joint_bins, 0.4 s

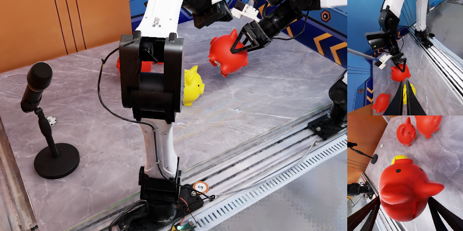R joints 21 69 51 -33 -30 11, 264 -114 170, 34 66 -67, 46 -74 -49, 93. L joints -39 81 97 -67 42 73, 185 12 338, -3 -81 -59, -81 36 -46, 7. Camera -416 520 712, 64 -39 -66, -52 -86 0

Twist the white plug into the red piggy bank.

143 155 159 94 178 114 143 128 128 128 128 128 128 22
